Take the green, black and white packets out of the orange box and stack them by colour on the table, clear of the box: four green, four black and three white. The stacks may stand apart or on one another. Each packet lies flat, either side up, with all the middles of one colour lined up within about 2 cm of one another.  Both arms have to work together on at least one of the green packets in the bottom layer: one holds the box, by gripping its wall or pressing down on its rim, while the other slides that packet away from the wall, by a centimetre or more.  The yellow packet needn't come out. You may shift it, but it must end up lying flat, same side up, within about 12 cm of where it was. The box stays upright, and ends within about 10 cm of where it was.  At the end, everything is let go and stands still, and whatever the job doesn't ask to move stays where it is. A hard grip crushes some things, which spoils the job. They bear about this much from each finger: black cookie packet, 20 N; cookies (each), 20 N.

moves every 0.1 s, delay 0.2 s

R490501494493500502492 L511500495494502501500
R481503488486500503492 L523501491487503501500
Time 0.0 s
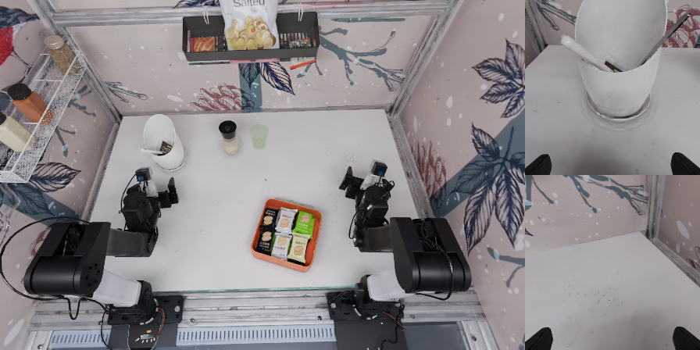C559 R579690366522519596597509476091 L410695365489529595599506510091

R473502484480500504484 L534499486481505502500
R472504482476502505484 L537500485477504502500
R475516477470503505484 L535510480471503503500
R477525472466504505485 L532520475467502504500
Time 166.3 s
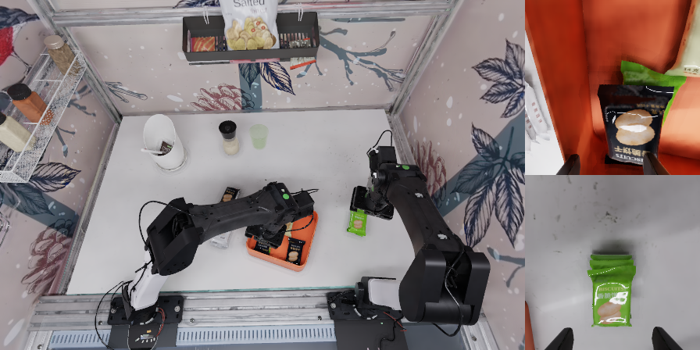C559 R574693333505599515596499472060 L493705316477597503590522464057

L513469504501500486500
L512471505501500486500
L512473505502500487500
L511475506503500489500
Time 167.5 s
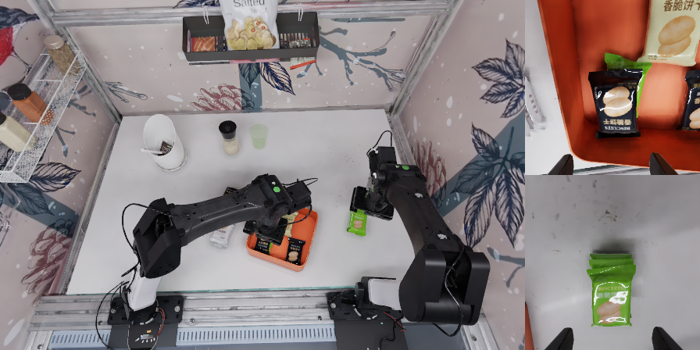C559 R574694333505599515596499471060 L497696317491600502593509464058

L501503501
L500503500
L499503499
L498503499
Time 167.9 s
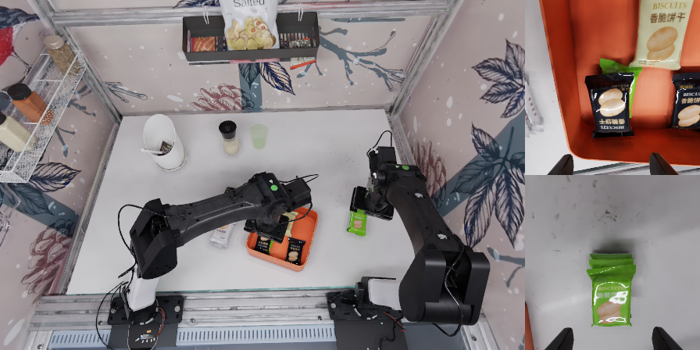C559 R574694333505599515596499471060 L497696317493600503593507464058

L498502499
L498503499
L498502499
L498502499
L498502499
L498502499
L499502499
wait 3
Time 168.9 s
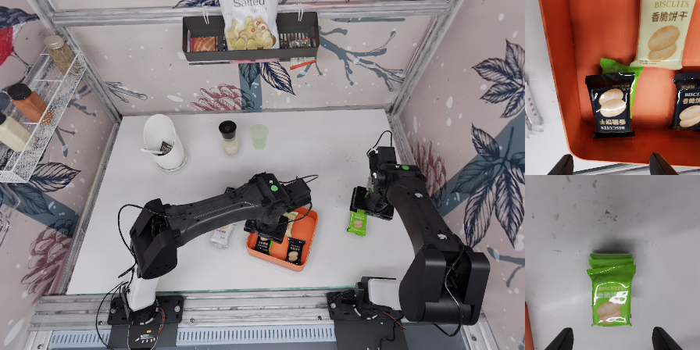C559 R574694333505599515596499471060 L497696317493600503593508464058

L499512501500500501500
L498523501500500502500
L500528503
L505527506502500499500
L507525507502500498500
L505525506
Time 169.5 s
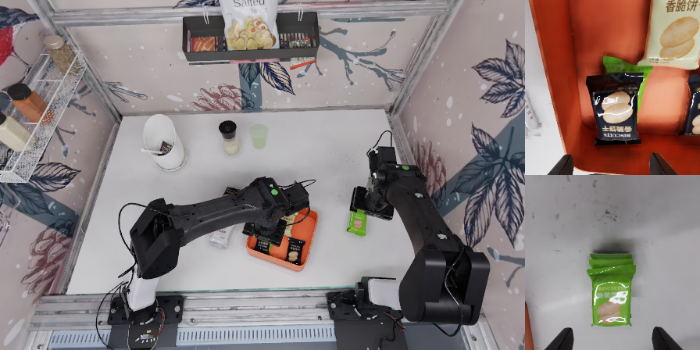C559 R574694333505599515596499471060 L496701316491600502593509463058

L504523505
L503521504
L502519503
L501518503501500502500
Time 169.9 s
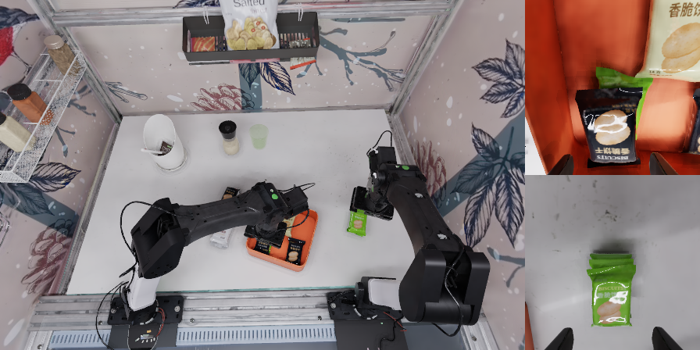C559 R574694333505599515596499471060 L497707317493600503593508464058

L501517503
L500516503
L498513502
L497510501500500503500
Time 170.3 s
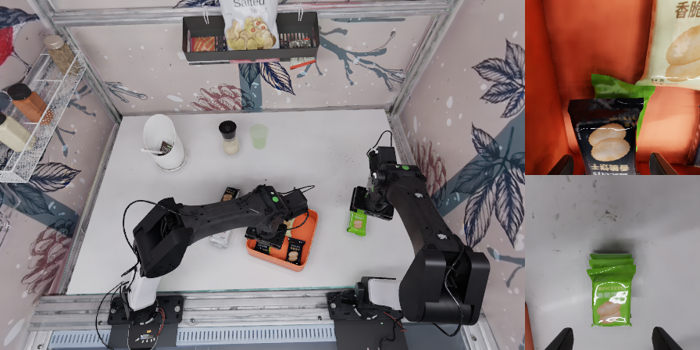C559 R574694333505599515596499471060 L497710317493600503593508464058

L498508502
L499508502
L499507502500500502495
L499507502500500502495
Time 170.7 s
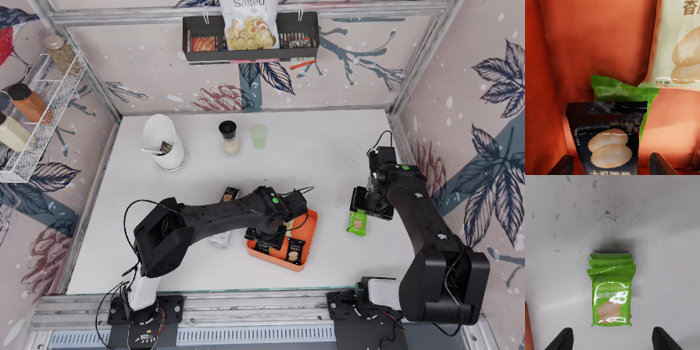C559 R574694333505599515596499471060 L497711317492600503593508464057

L499506502500500502495
L499506502500500502495
L500503502501500501495
L500500503501500500495
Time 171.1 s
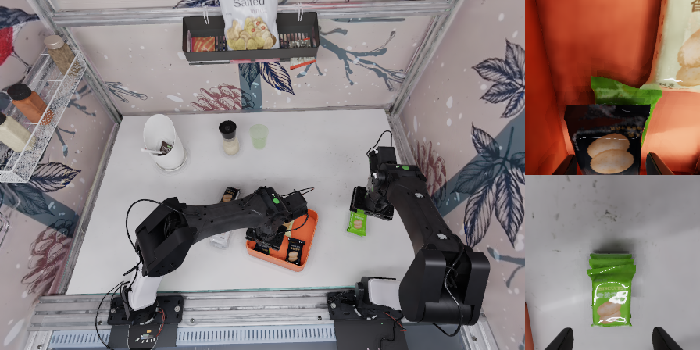C559 R574694333505599515596499471060 L496712317491600502593509463050

L501498503501500499495
L501498502501500499495
L501498502501500499495
L501498501501500499495
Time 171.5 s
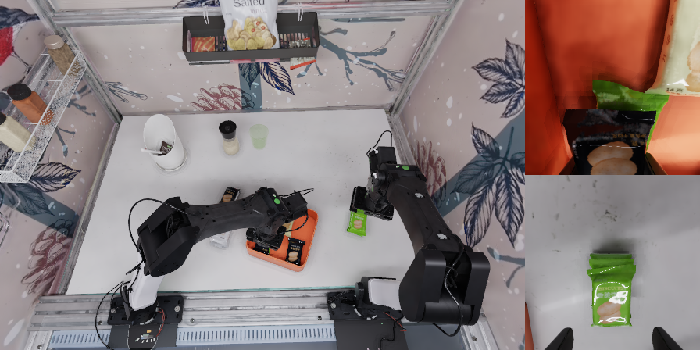C559 R574694333505599515596499471060 L496713317490599502593510464044

L501498500501500500495
L501498500500500500495
L501498500500500500495
L501498499500500500508
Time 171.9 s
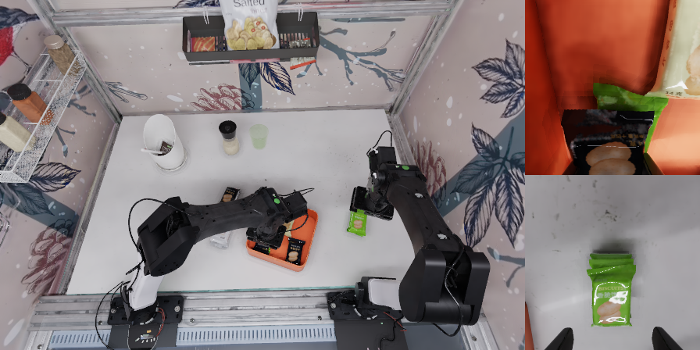C559 R574694333505599515596499471060 L496713317490599503593510464041

hold
L501487501
L501476502
L498464500499500502500
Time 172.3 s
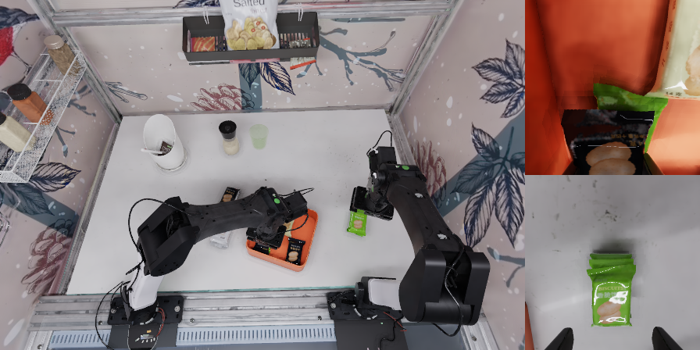C559 R574694333505599515596499471060 L496712318490599503593510464041

L492457496498500504500
L487462494497500505500
L482464502498500503500
L480464511499500501500
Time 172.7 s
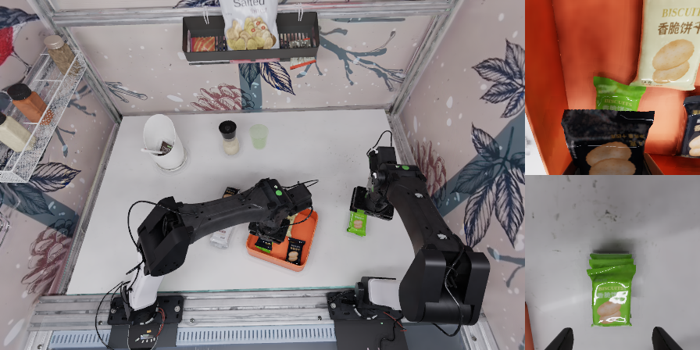C559 R574694333505599515596499471060 L498701319490599503593510464041

L483469513
R488500498 L478476518
R476500496 L470486519
R475500495499500500500 L471492515
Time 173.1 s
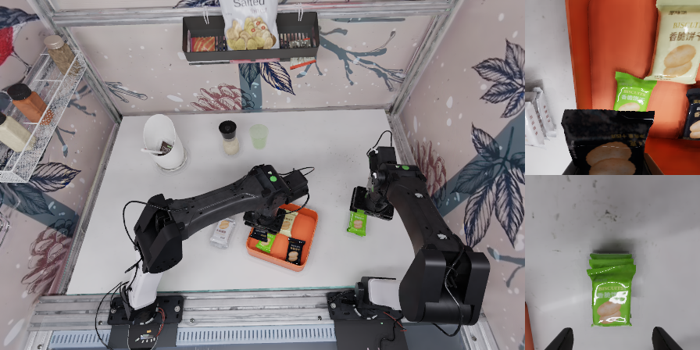C559 R573694333505599515596499471060 L494695323490599503593510465041

R471500493498502500500 L467497518499501499500
R468500492498504500500 L468500520500501497500
R460500491498504500500 L467501523500501495500
R471499494498505500500 L477500519500501495500
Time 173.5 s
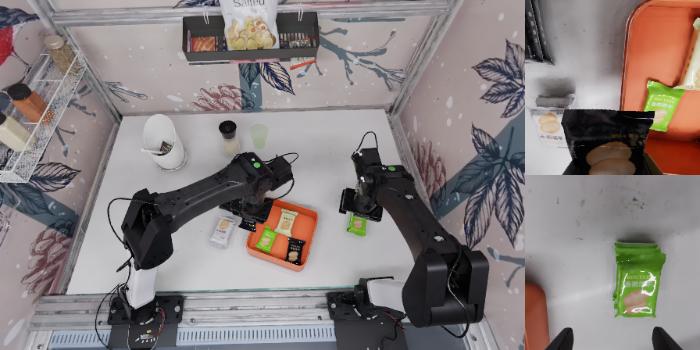C559 R562694331503599514597500474060 L484694330489599501593510466041

R473499495498506499500 L479499519500502494500
R470499496498506499500 L479501519500502493500
R461499496498505499500 L473502521499502493500
R469498499499505499500 L478500518499501494500
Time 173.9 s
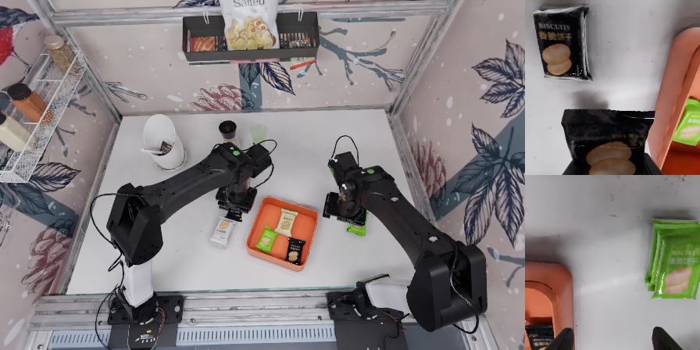C559 R551694327503599511596501474060 L475695338492600501594508467041

R469498499499506499500 L483499515500501494500
R467498498499506499500 L487500511500502494500
R459498496498504499500 L486501511499502494500
R468498498499504499500 L489499509499502494500
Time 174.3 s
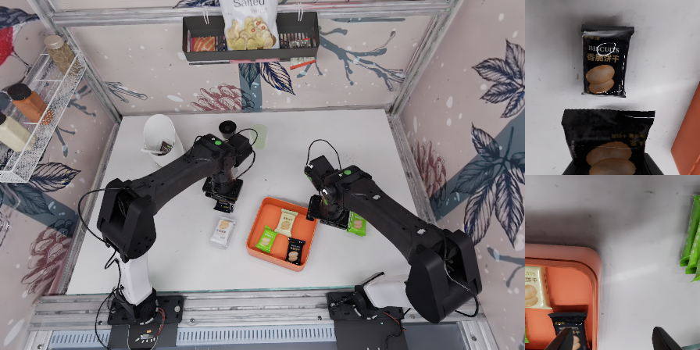C559 R539695325502600509596500472060 L466696345494600501595506469041

R468498498499505500500 L494498505500501495500
R466499496498505500500 L501498499500502496500
R457499495498504500500 L505498496500502496500
R465500496498504500500 L505498496500502496500
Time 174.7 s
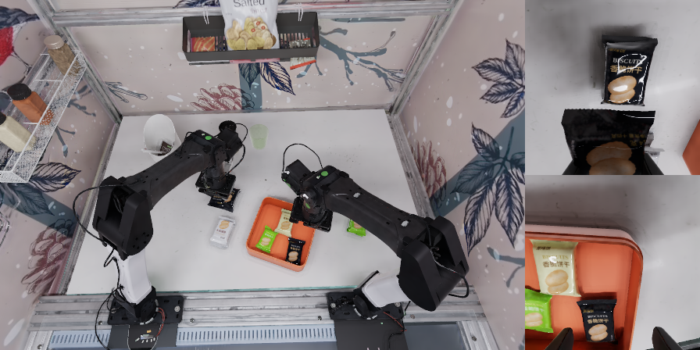C559 R528694323502600508596500471060 L462697348495600500595504470041

R466499496498504500500 L505498495500501496500
R467499495498504500500 L504498495500501496500
R465499495497503500500 L504497496500501497500
R468501494497503500500 L504497498
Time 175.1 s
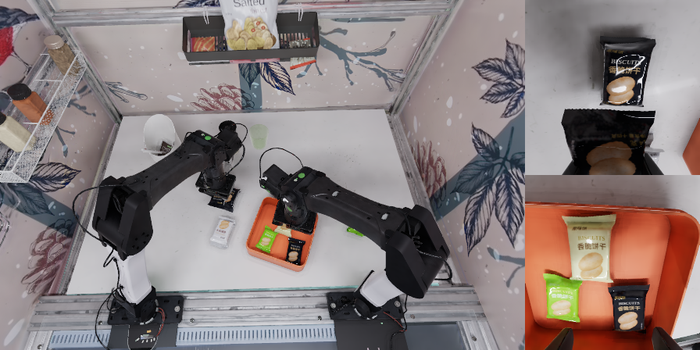C559 R516694322502600506595500470060 L462697348497600500595503469041

R479501496497503499500 L503498499
R483501496498503499500
R485500497
R485501497
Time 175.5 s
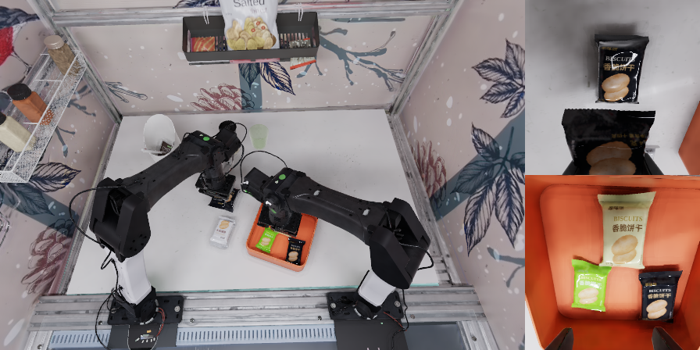C559 R508694320501600504595501468060 L463696347499600500595501469041

R487501497
R488501498
R489501498498501499500
R488501498
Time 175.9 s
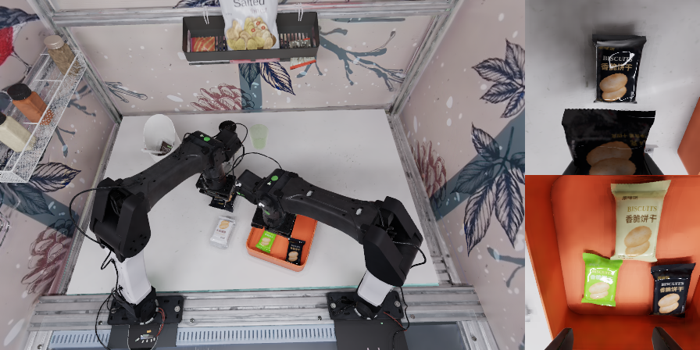C559 R504694319500600504595501467060 L463696347499600500595501468041

R490502498
R493502498
R495502498
R497501499
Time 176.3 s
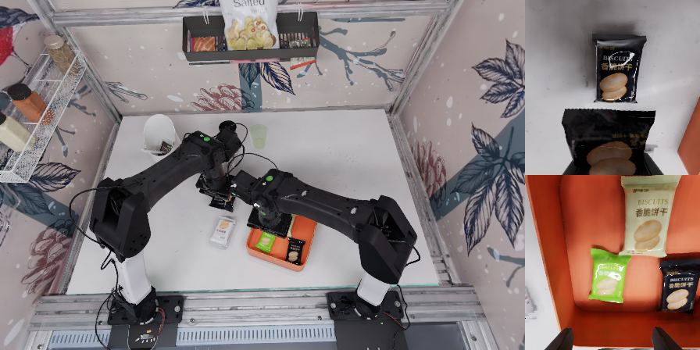C559 R502694319500600504594501467060 L463696347499600500595501468041

R497501499
R497501499
R497501500
R497501500
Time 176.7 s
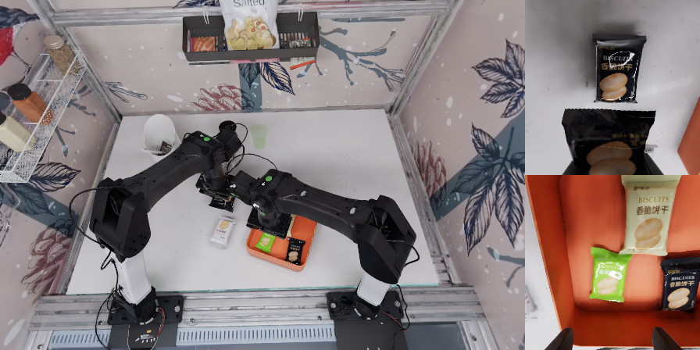C559 R502694319500600503594501466060 L463696347499600500595501468041

hold
hold
hold
hold
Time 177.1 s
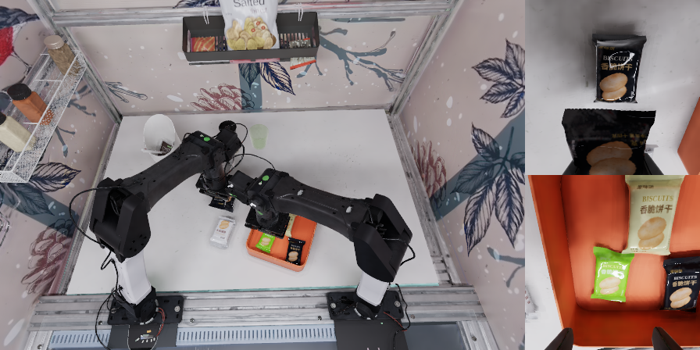C559 R501695319501600503594500467060 L463696347499600500595501468041

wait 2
R502507504500505500500
R504513507500511500500
R502518509500510501500
R500523508501508502500
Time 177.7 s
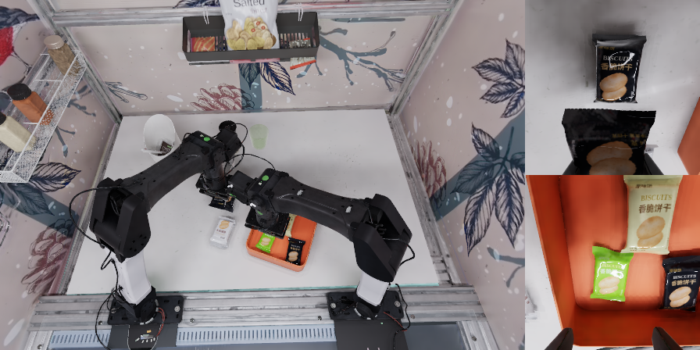C559 R501695319501600503593500465060 L463696347499600500595501468041

R499525506501505502500
R498527505501503502500
R498526505
R499526504
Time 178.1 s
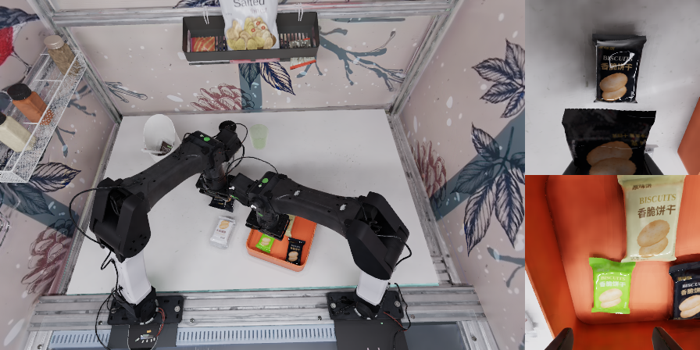C559 R501701320501600502591500459060 L463696347499600500595501468041

R500523504
R501522504
R501520503 L503504510
R502519503 L507509520
